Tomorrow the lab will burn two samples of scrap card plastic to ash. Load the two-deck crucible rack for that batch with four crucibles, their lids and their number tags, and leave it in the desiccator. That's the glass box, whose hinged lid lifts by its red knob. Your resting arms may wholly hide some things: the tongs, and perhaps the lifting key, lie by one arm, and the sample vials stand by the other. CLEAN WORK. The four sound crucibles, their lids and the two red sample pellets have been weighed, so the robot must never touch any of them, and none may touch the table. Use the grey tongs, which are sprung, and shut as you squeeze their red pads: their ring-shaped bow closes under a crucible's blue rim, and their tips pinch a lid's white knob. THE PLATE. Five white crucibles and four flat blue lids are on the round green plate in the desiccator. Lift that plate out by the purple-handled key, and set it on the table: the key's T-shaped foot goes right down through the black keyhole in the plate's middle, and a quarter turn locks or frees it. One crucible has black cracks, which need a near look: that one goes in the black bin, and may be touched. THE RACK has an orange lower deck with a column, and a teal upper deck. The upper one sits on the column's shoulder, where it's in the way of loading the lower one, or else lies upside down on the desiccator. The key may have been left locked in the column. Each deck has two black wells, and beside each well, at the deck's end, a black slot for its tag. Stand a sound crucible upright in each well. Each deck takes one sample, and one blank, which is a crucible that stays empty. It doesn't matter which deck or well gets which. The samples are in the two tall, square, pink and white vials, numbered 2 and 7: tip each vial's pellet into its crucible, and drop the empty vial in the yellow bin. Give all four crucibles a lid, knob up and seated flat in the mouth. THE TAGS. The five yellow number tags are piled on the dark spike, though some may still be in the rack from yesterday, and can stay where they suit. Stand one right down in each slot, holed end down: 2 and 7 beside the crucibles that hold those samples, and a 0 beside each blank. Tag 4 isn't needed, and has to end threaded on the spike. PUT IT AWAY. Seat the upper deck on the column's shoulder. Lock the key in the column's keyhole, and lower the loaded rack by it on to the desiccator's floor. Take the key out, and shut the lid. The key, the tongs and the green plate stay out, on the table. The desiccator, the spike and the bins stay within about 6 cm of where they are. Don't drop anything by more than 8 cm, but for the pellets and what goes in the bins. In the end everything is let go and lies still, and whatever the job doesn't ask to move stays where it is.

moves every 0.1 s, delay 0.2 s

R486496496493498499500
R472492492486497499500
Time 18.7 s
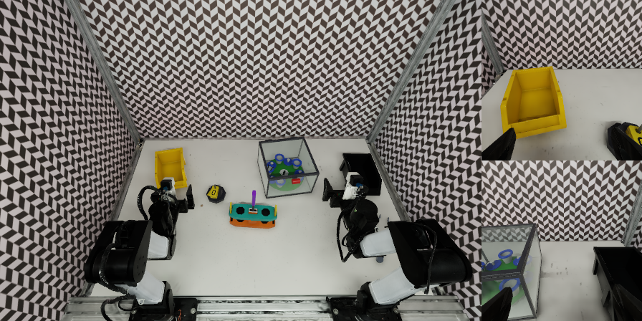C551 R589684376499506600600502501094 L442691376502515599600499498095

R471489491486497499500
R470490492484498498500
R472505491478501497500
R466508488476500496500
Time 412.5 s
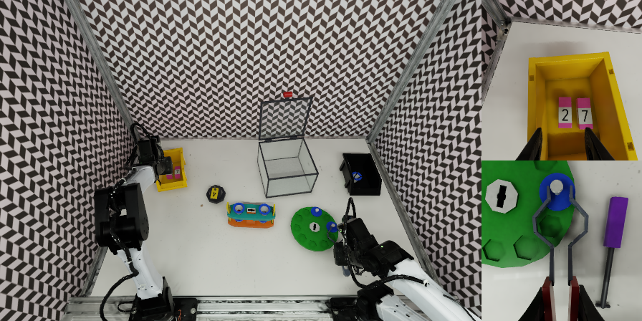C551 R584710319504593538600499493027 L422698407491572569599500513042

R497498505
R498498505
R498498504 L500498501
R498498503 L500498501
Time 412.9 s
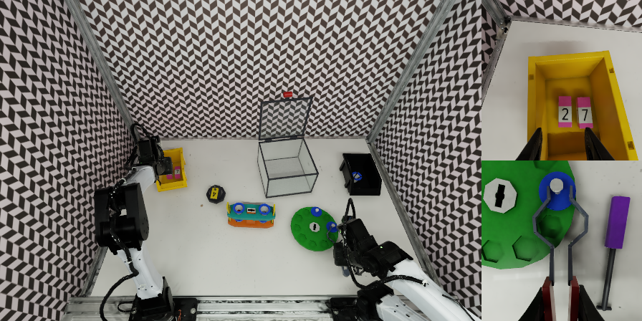C551 R584711319503592538600499493027 L422698407491572568599500513042

R499499502 L500498501
L499498501
hold
hold
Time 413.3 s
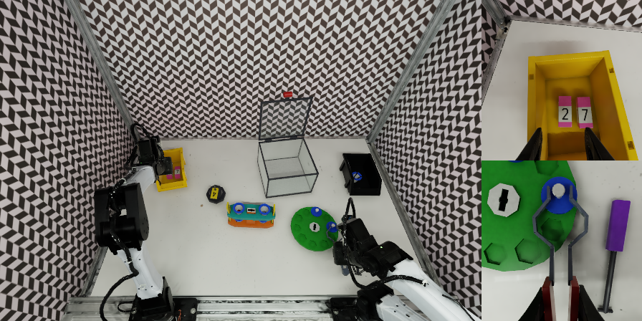C551 R583710320503592540600500493027 L422698407491572568599500513042

hold
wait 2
R500500500499500500493
R500500500499500500493
R500500500499500500495
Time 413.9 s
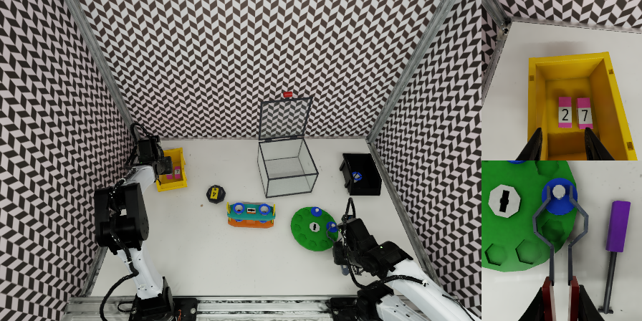C551 R583710320503592540600500493026 L422698407491572569599500513042

hold
hold
hold
R499488501
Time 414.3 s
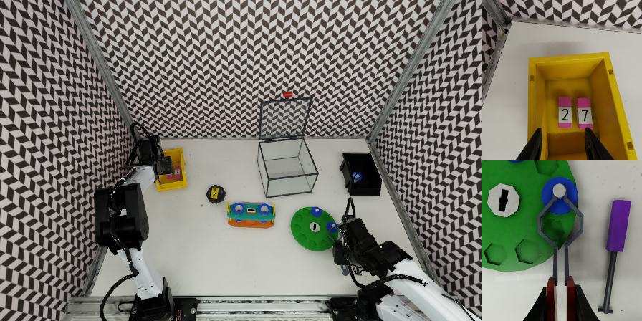C551 R583711320503592539600500493022 L422698407491572569599500513042

R499476501
R495454501500499500500
R491437501
R483433499499499499500
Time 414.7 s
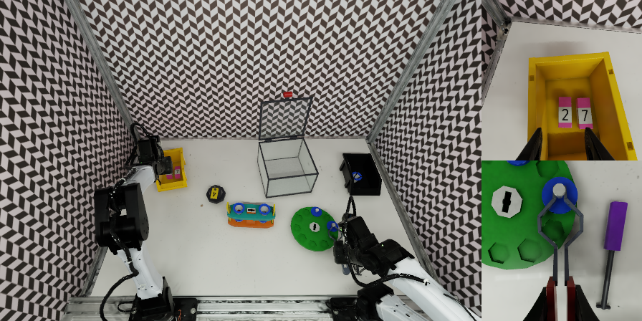C551 R583707321503592539600500493022 L422698407491572569599500513042

R477437496498499498500
R468448495496500497500
R464454497496502496500
R464466499498504496500
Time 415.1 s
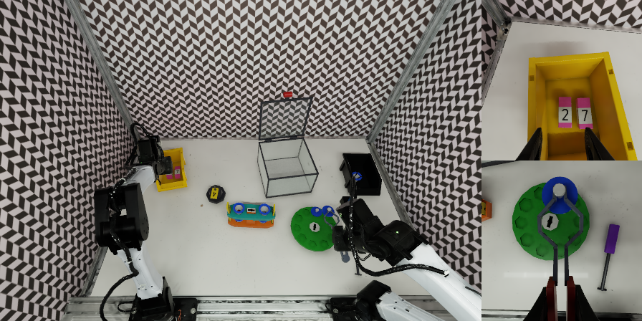C551 R574685324497591542600503500021 L422698407491572569599500513042

R467476501499506497500
R471482501501506498500
R481485502502506498500
R478487503502504498500
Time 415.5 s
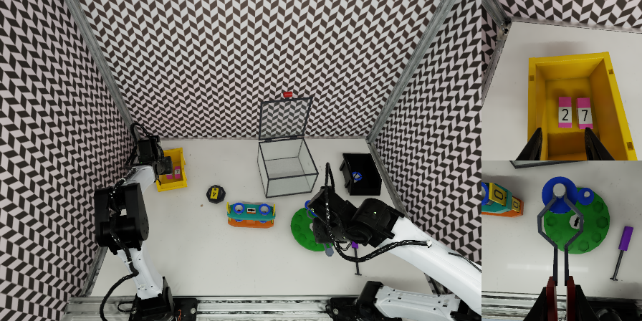C551 R559675324498593537600500504021 L422698407491572569599500513042

R474489504502503498500
R465489506502502498500
R473491505503502499500
R473493505503502499500
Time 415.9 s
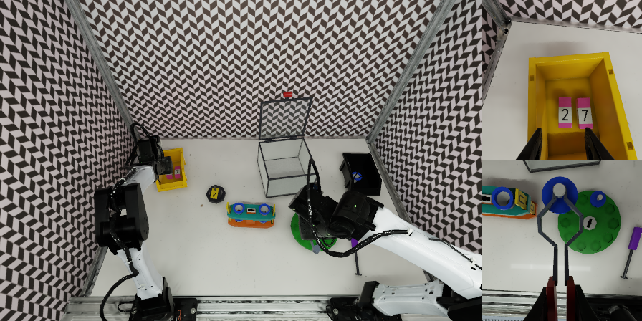C551 R549672325499593536600500504021 L422698407491572569599500513042

R470494505503502499500
R461494507503501499500
R470497506503501498500
R471500505503501498500
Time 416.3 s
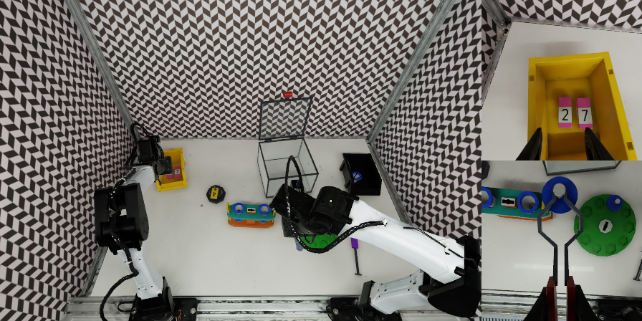C551 R537671327498593536600500505021 L422698407491572569599500513042

R469500506503501499500
R461501507504501499500
R470502505503501499500
R470505505503501499500
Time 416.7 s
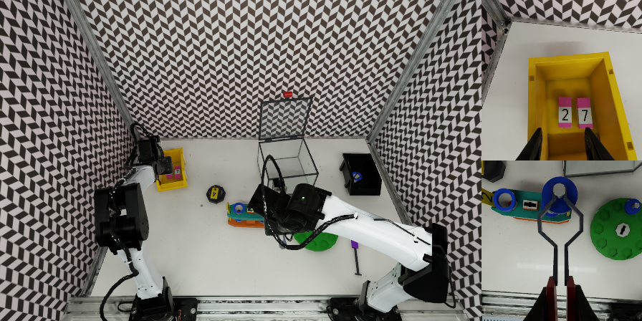C551 R526672328498593536600499506021 L422698407491572569599500513042

R468506506503500500500
R462507507504500500500
R469508505503500499500
R476511504503500499500
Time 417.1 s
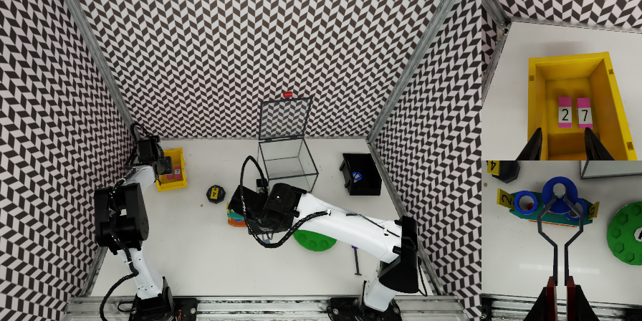C551 R515674330498593536600499508021 L422698407491572569599500513042

R482510503504500499500
R484510503504500500500
R484509502504500500500
R486508503504500500500
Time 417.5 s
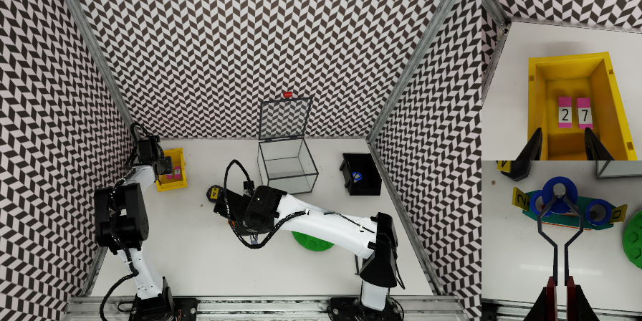C551 R507679331498593536600499510021 L422698407491572569599500513042

R489506503503501500500
R490505503503501499500
R490504502503501499500
R490504502503500499500
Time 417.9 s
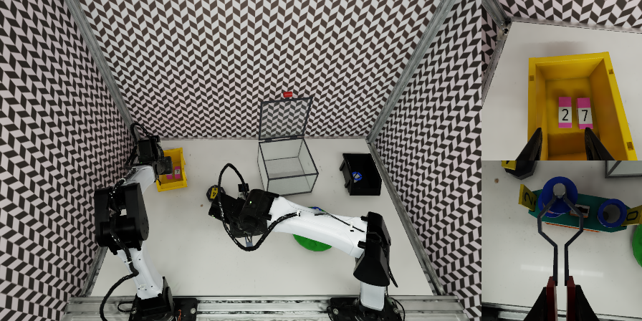C551 R504682331497593536599499510021 L422698407491572569599500513042

R491505501503500499500
R493503500503500499500
R495501500503501500500
R496499500503501500500
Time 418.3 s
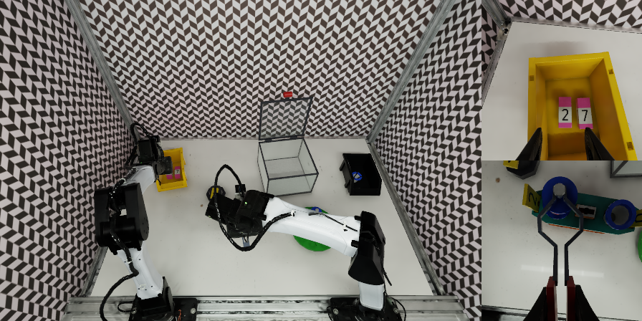C551 R502684332497593536599499511021 L422698407491572569599500513042

R497499500503501499500
R498499500503501499500
R498499500503501499500
R499499500503501499500
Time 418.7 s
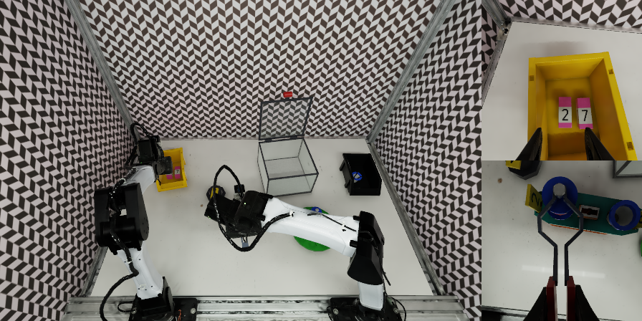C551 R501685332496593536599500511021 L422698407491572569599500513042

hold
hold
hold
hold
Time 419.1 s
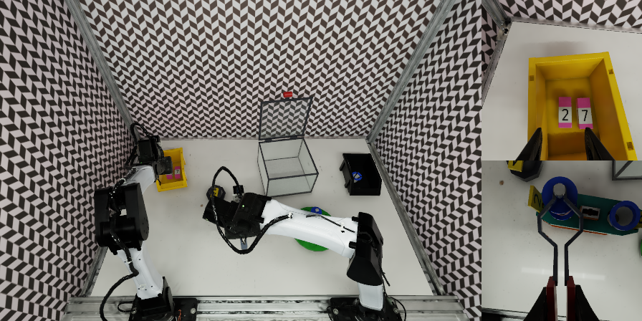C551 R501684332497592539599499510021 L422698407491572569599500513042

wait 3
R501503498
R501506497
R500507496
R501509495
R502512495
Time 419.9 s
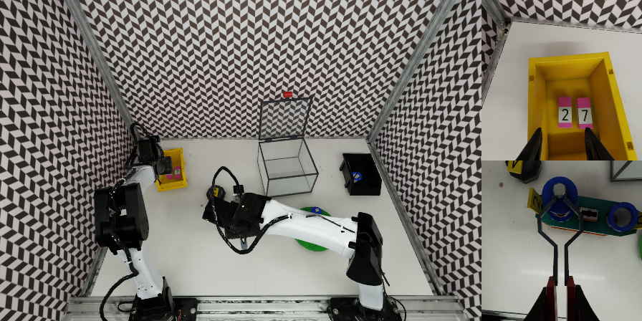C551 R501684332497592539600499510021 L422698407491572569599500513042

R502511495
R502507497
R501504498
R502503499
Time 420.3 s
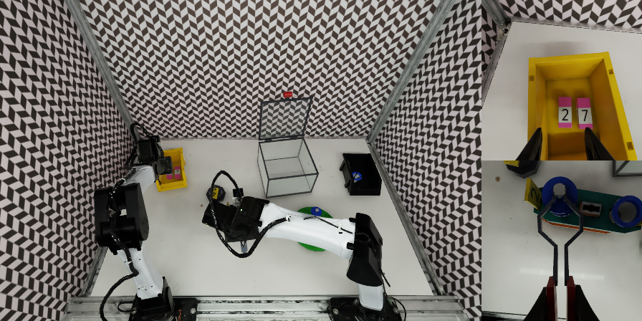C551 R501687331498592539599498510021 L422698407491572569599500513042

R503503499
R503503499
R503503499
R502501499
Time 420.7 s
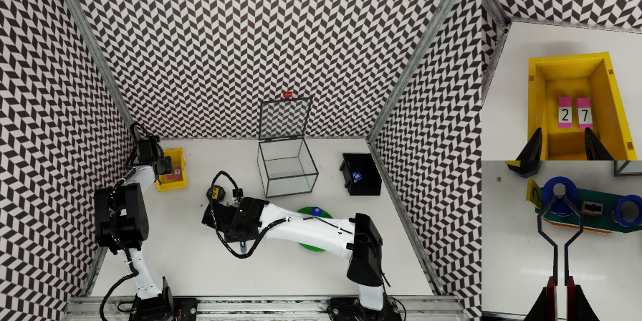C551 R500687331498592539599498510021 L422698407491572569599500513042

R501497500
R500496500
R500496500
R501496500
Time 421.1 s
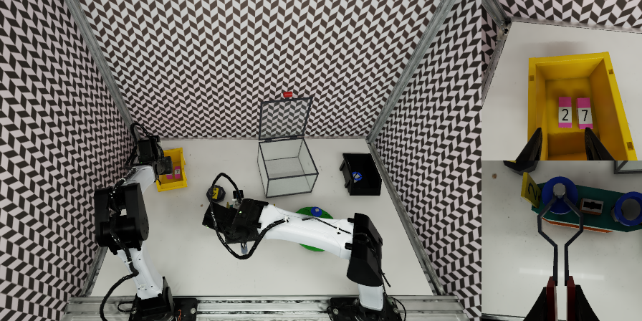C551 R501689330499592539599497510021 L422698407491572569599500513042

R501496500
R501496500
R500497500
hold
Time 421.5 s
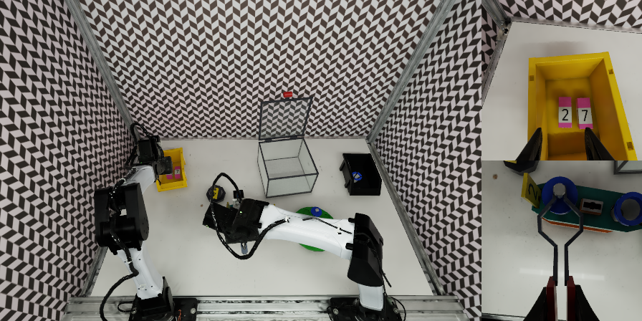C551 R501688330498592539599498510021 L422698407491572569599500513042

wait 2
R500503500
R500505500
R500508500
R500509500
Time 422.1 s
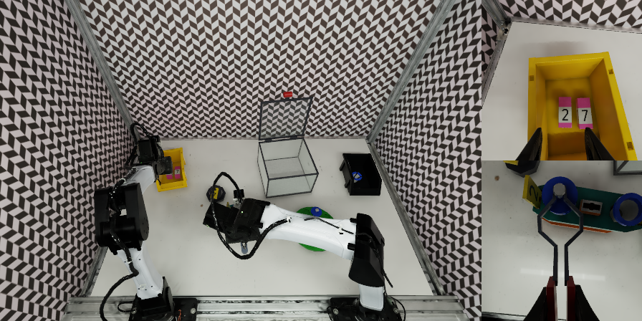C551 R501688330498592539599498510021 L422698407491572569599500513042

R499506500
R499503500
hold
hold
